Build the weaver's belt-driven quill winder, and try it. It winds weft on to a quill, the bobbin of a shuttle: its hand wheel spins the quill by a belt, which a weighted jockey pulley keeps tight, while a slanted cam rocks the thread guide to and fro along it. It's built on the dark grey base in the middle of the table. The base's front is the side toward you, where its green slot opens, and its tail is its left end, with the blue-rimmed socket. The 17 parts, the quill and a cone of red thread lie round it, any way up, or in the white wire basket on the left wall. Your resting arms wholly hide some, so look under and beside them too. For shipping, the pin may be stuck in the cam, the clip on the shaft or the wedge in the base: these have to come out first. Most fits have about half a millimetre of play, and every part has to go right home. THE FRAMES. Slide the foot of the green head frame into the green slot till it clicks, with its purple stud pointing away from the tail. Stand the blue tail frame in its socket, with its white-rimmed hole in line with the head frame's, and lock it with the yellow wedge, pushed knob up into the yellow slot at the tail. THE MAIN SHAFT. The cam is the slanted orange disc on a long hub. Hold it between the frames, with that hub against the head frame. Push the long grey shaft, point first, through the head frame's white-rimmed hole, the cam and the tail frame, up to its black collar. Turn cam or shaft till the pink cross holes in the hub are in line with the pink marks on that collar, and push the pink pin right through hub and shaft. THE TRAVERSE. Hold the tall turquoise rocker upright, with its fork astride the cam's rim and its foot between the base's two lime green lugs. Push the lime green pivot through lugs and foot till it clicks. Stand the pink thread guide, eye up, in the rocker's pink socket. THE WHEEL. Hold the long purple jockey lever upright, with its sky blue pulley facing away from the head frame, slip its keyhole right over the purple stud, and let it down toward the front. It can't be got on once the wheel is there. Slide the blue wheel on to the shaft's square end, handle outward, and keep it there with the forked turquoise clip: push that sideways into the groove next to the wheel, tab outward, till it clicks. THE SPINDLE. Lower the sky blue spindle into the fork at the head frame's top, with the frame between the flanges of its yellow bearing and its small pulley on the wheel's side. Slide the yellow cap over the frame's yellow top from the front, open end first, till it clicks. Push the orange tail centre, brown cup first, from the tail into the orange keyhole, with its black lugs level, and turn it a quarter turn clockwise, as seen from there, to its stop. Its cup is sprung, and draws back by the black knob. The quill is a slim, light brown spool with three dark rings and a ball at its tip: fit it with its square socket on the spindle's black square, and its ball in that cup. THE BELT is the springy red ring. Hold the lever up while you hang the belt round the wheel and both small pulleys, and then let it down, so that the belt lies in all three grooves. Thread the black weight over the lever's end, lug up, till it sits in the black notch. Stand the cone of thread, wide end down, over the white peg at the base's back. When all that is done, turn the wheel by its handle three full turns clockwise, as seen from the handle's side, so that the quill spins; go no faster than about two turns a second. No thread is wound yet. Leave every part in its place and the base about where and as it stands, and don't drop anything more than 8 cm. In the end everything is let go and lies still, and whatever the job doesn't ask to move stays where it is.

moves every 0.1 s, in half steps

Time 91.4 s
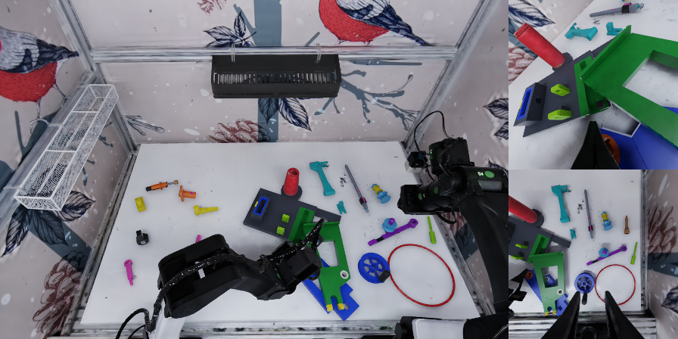C550 R599657354499591542600501499033 L530709351523556580572545448000

L493496490502498496500
L492496486
L495496491
L502492499
L504492505
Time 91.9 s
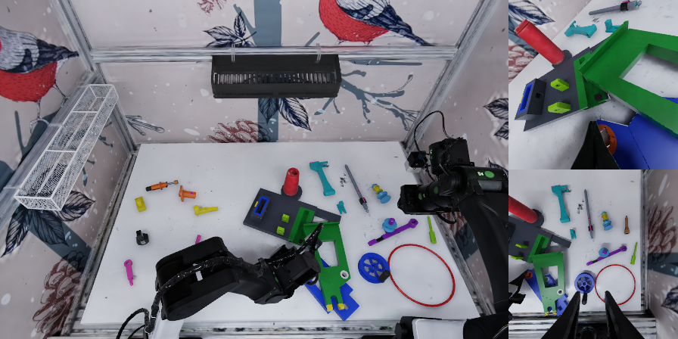C550 R599657354499591542600501499033 L529710348523556580572545448000

L502492506
L504492505
L504492505
L502494503
L502494503
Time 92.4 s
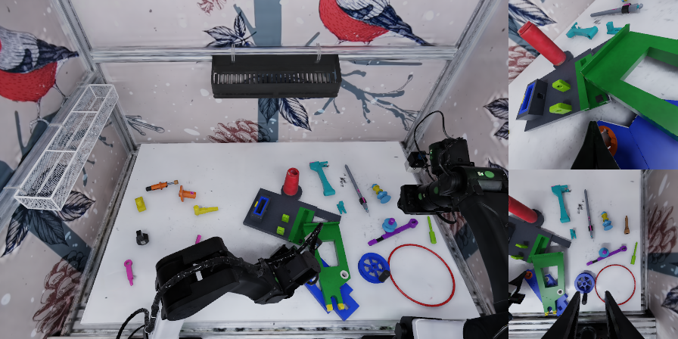C550 R599657354499591542600501499033 L529709349523555580573545449000

L501496502
hold
hold
hold
hold
R485516504495498504516 L492496493498498501500
